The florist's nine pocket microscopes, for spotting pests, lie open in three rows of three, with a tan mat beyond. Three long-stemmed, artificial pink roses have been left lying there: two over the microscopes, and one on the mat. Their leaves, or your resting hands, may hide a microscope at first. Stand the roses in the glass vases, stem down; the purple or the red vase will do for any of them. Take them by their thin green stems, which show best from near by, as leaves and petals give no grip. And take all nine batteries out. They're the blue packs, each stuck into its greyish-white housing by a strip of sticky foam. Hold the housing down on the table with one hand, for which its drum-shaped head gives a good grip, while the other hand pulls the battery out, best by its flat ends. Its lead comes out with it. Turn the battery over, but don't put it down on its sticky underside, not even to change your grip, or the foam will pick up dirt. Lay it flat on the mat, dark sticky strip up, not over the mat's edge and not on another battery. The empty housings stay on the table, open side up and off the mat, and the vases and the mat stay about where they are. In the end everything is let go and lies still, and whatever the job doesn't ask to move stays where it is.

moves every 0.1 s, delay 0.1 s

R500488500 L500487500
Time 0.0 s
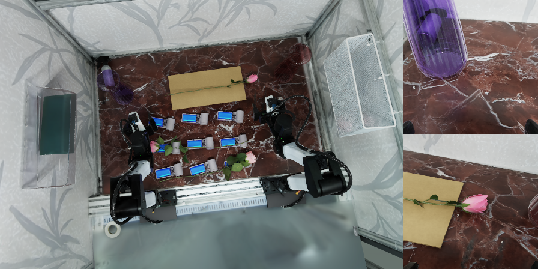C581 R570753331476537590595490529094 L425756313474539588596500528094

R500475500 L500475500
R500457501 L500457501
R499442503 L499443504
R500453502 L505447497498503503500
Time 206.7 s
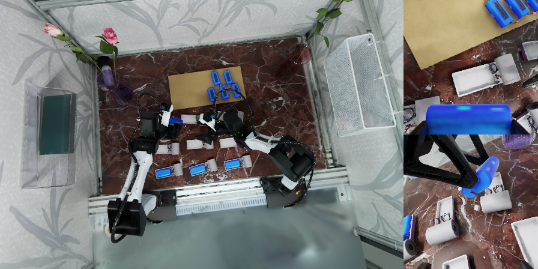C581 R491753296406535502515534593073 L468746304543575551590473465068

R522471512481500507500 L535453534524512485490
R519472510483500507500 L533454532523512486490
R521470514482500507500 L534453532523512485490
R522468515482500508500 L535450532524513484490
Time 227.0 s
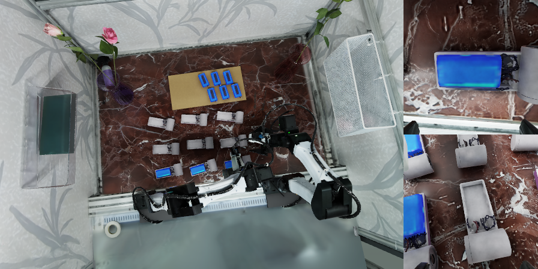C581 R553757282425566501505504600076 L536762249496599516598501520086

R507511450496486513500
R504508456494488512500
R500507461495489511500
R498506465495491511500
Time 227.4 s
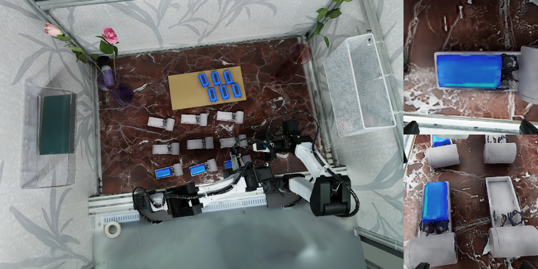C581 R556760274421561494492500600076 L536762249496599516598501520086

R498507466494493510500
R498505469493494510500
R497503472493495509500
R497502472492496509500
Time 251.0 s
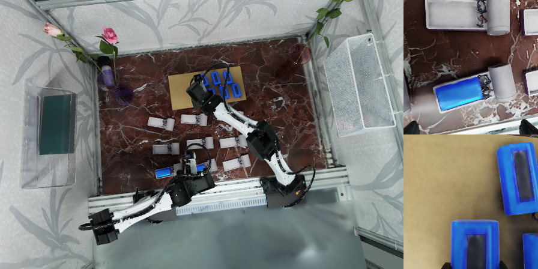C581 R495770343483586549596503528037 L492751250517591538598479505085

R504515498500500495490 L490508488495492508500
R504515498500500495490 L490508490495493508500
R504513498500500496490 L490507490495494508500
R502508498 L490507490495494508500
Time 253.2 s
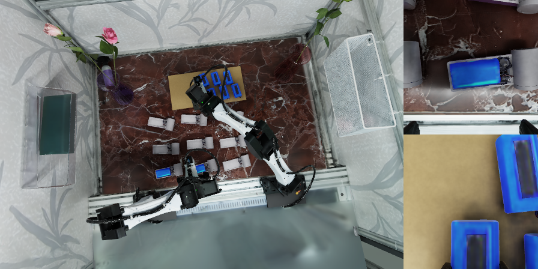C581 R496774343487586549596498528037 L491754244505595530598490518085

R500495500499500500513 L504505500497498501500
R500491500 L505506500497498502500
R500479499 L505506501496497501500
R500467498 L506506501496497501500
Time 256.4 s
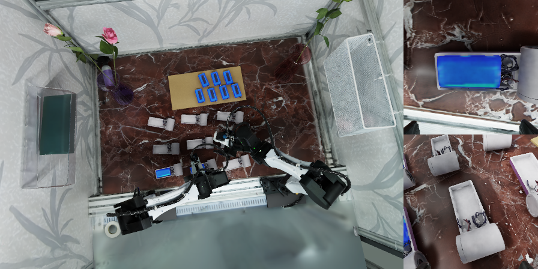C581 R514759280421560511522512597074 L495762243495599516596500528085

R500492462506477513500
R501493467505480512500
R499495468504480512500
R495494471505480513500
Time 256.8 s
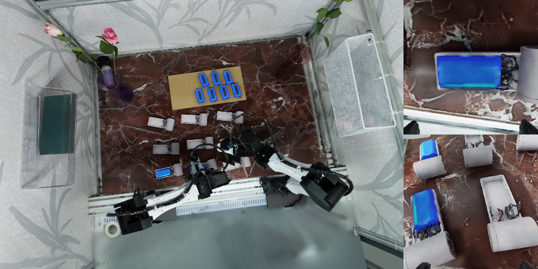C581 R516760272417555500507510599074 L495762243495599516596500528085

R496498471504480512500
R497500476503484508500
R497499479502486508500
R496499482502487508500
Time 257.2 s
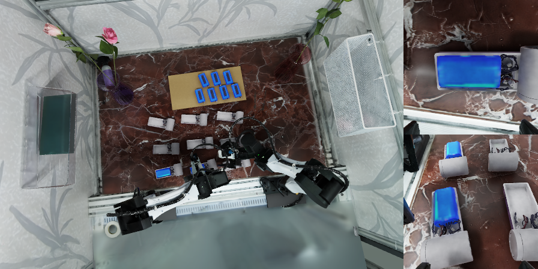C581 R515761266413548490491505599074 L496762243495599516596500528085

R498502482501487507500
R499503482501488506500
R498500483501489506500
R499500483501489506500
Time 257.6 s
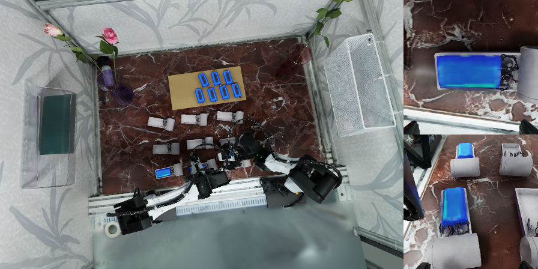C581 R514763263412546484483503599074 L496762243495599516596500528085

R499501483500489506500
R500501484500490505500
R500499486499492504500
R501496488499494504500
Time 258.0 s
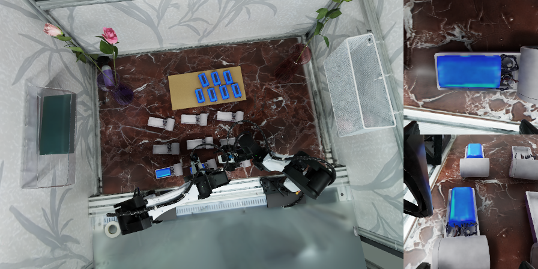C581 R514765261412544480478501597074 L496762243495599516596500528085

R501496490498495503500
R502498490498495502500
R502498490498495502500
R502499492498496501500
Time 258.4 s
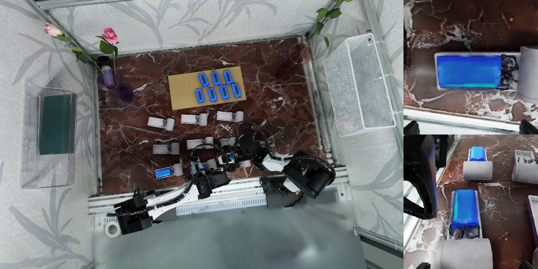C581 R514764260412542478476500597074 L496762243495599516596500528085

R501499494498497501500
R500500497
hold
hold
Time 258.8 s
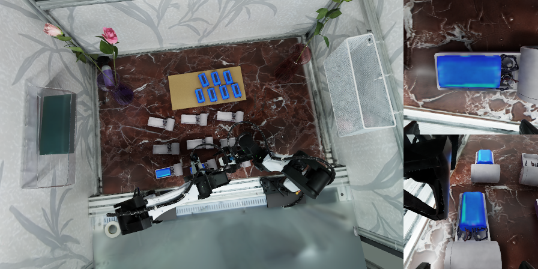C581 R514764258412540474472501596074 L496762243495599516596500528085

hold
hold
R497503500 L497506510500501500500
R495506499501502500500 L494511518
R495507499 L493513520
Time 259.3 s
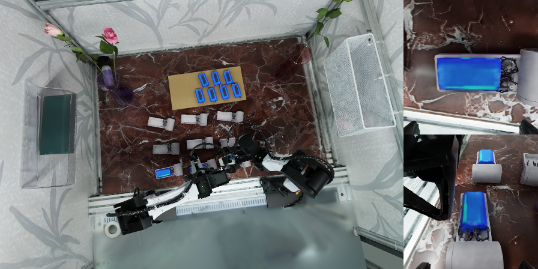C581 R514765258412540473471501596074 L495762245495599516596500530085

R494508501501504500500 L492517515499504501500
R493507504501505500500 L493518509499506501500
R493507505501505499500 L494517506499506501500
R493505506501505500500 L496516502499505500500
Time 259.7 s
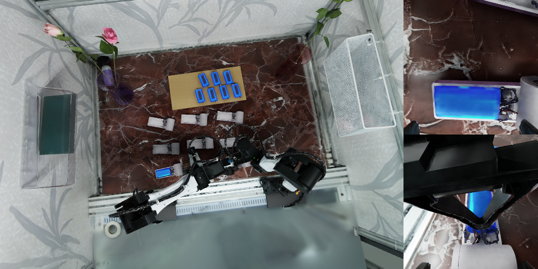C581 R512767255413540472470501595074 L494765251495599517595500530085

R494504507501505500500 L497515500499504500500
R494504507501505500500 L497514498499503501500
R494503506501504499500 L497514497
R494503506501504499500 L497515497
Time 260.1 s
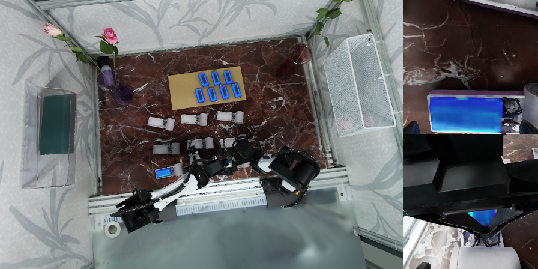C581 R511769255412540473471501596074 L494768252496599517596499528085

R494504506501504499500 L496515496
R495503508501504500500 L496512496
R495501508501504500500 L496508497
R495499508501504500500 L496506497
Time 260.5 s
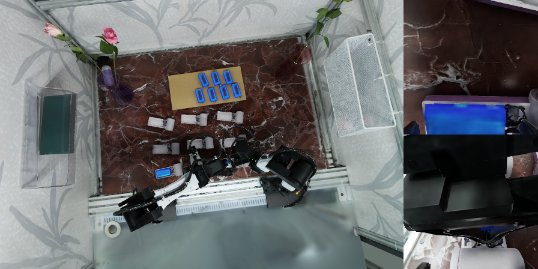C581 R510770255413541473471501596074 L494771252496599517596499528085

R496498508501504500500 L495506496
R496499508501504500500 L494506496
R496499508501504500500 L494506496
R496499507501503500500 L495505496
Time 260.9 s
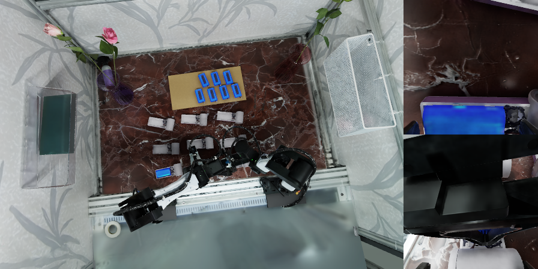C581 R510770255412541474472501596074 L494771252496599517596499528085

R497499505 L498502498
R498499503 L498502498
L498502498
L498502498
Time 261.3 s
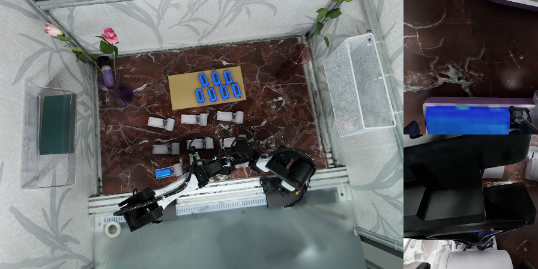C581 R509770257412541477475500597074 L493772252495599517596500527085

L498502498
L498502498
R500500500500500500460 L498502498499501500469
R500500500500500500460 L498502498499501500469
R500500500500500500460 L496502497499500501483
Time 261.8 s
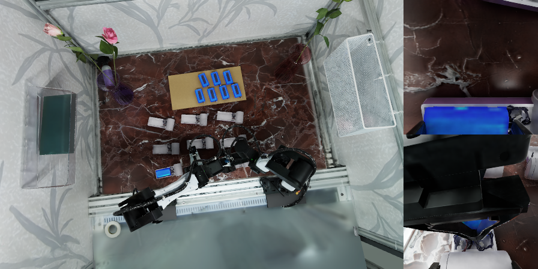C581 R509770257412541477475501597056 L493772252496599517596499527070

R500500500500500500460 L498502498499500500488
R500500500500500500460 L499502498499500500488
L499502498499500500488
L498495498
L498489498
L497481497
L496473497
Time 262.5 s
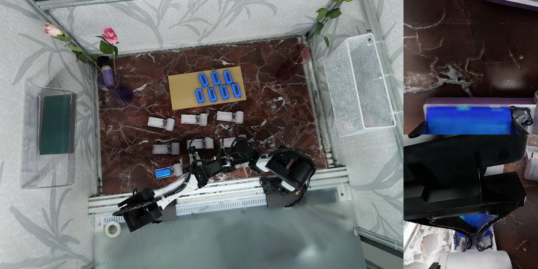C581 R509770257412541477475501597056 L493772252496599517596499527068

L491460497
R503503500 L488449497500501500490
R504505500 L489457497
R503503499 L490462510505504499490
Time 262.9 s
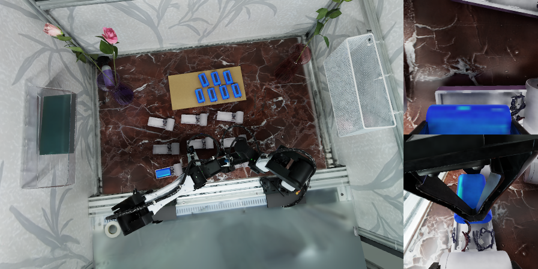C581 R509769257411540477475500597056 L491763252497599516596499526068

R502502499 L494466523510506496490
R502500499 L498470525511506495490
R502500499500499500519 L504468535516508493490
R501500498500499500519 L508469542519511491490
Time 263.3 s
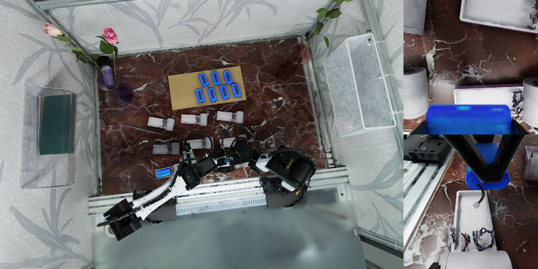C581 R509770257412541477475501597056 L487757255499598520597497522068

R509488500500499500518 L510468551523512489490
R516475504 L512466554525513488490
R514473504 L510472541521510491490
R514472510494500502500 L511474540520510492490
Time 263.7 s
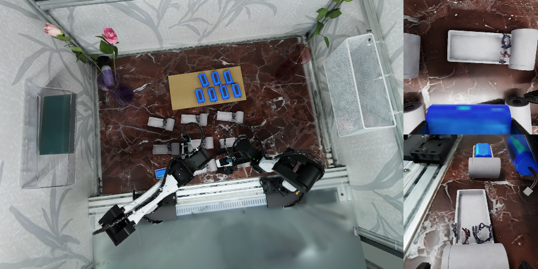C581 R512766258411541479476499597074 L487752266508594533598487511068

R516479513488501499500 L511474541520510491490
R515481515486501499500 L510474539519509491490
R509474522485502502500 L512470542521510489490
R505475526481503504500 L516467544522512488490
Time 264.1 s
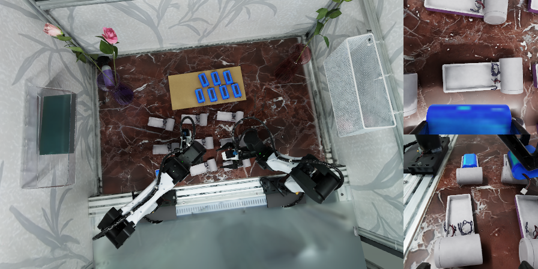C581 R516760264410539481481505598074 L487750274514590542599484503068

R504479522482503503500 L515468540520510488490
R503479524480503504500 L516465542522511488490
R503479527477504504500 L517462544523512487490
R502481524480504503500 L516464539521510488490
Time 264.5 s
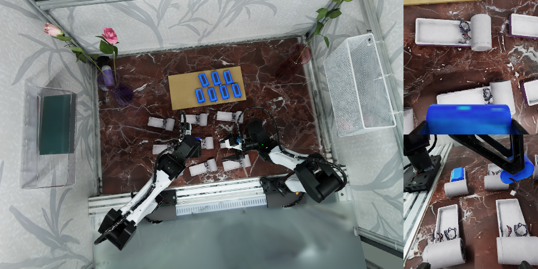C581 R518754274407533481487519597074 L487748284524583551597477491068

R503479527479505504500 L517462542523511487490
R503477529478505504500 L518462545524513487490
R502480525480503504500 L516465540521511488490
R503478530480505504500 L516462542523511488490
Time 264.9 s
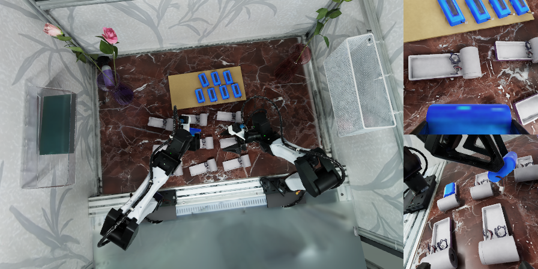C581 R520749284405527484495536593074 L488744294534573559594472480068

R503478530478505504500 L518458544525513487490
R503480527480504504500 L516460540523511488490
R503478531480505504500 L516458542524512488490
R503476533479506505500 L517455543526513487490
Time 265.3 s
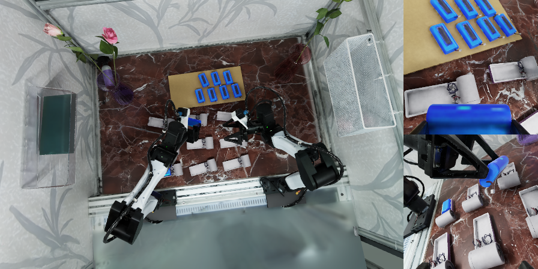C581 R522745293403522487501553585074 L489742303544564563590469469068

R502478529483505505500 L516455539524511488490
R503476533483506505500 L516451541526512487490
R503474536481506505500 L517445543529513487490
R502476533484505505500 L516444540527511488490
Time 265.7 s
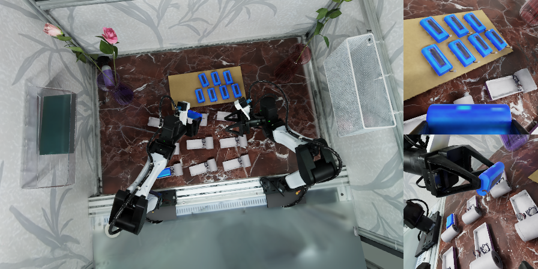C581 R523741303402517491505568573074 L490742311553555565585466459068

R503475535483506505500 L518441539529512487490
R504475536481506505500 L521438537532513486490
R503477531485505505500 L519442532529512488490
R502476530483507505500 L520444530530512488490
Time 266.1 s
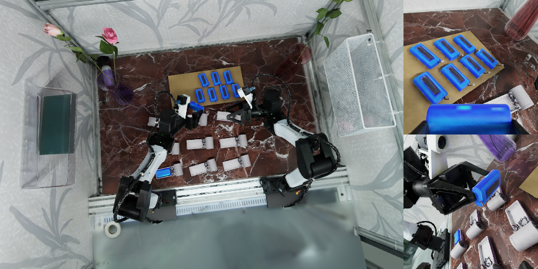C581 R525736313401513497508580559074 L492740319562542566578465448068

R499477527481508505500 L523442528532513487490
R497476527478510505500 L526442527535514485490
R496476528477512505500 L527443524536515485490
R494477525477513505500 L528443519537515484490
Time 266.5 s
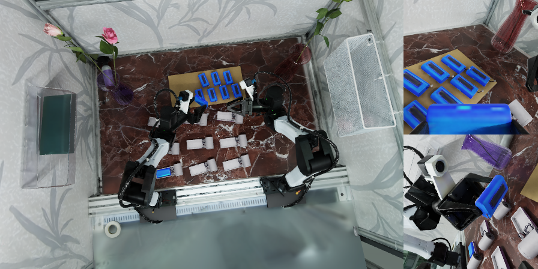C581 R525732319400509501509591541074 L497739326572527564569467436068

R492479522477513505500 L528440516537515484490
R494481518484511504500 L522441510532511486490
R492481514487509504500 L520443505530510487490
R492480511489508504500 L518446503528509488490
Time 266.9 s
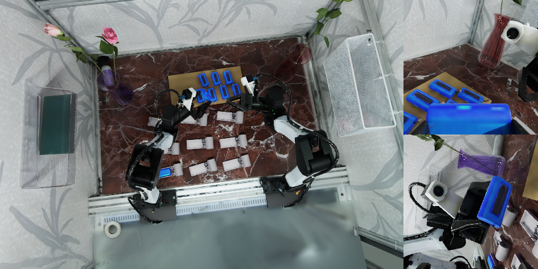C581 R524730324401509510510598517074 L503737330580509560560474424068

R492479509491508504500 L519452502526509489490
R493478508493508504500 L519458500523509490490
R494477507497506504500 L516460498520508492490
R494476506496507504500 L512460498517506493490
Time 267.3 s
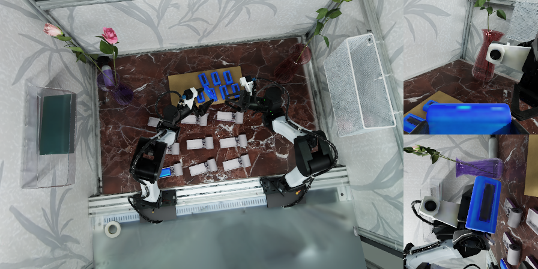C581 R522730325402510515510599502074 L506734332583497555554481418068

R493476504494508504500 L509462498514504494490
R491475503491509505500 L507465498513503494490
R493478502493507504500 L507467499512503494490
R497483503496505503500 L507467499511503495490
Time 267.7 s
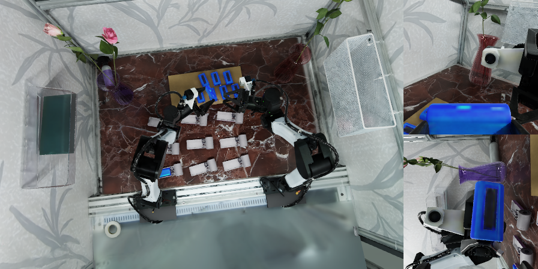C581 R520727325402509520508599493074 L507732332584493553552484416068

R499487503499504502500 L506472499510502496490
R500488503500503502500 L503482498507501497490
R500488502501502502500 L501489498504501498490
R499487501502502501500 L500494499
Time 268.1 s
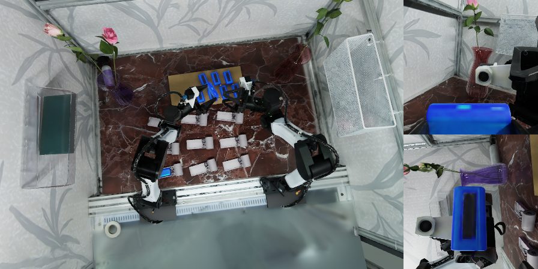C581 R520727326403509522507599489074 L509725331585486551549489414068

R499488501503501501500 L499497500
R499490500
R499495500
R499498501
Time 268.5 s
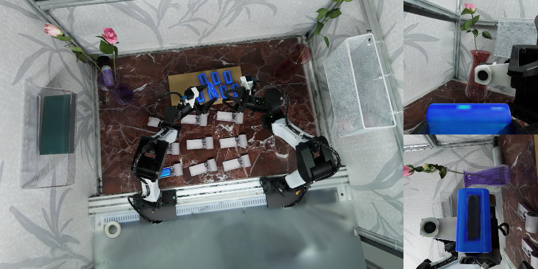C581 R520724326403508523506599490074 L509724331585484550549490413068

R499498501
R499498501
R499498501
R499498501
R500498501
R500498501
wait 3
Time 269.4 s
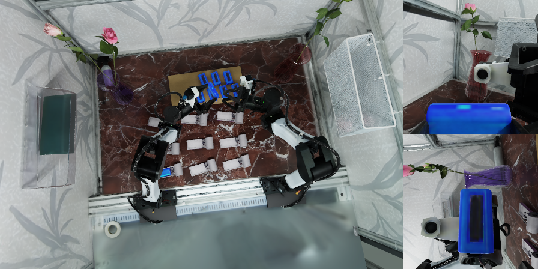C581 R519724326403508523506599491074 L509724331585484550549489413068

hold
hold
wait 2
R493502507499500500491
R488504512499500499491
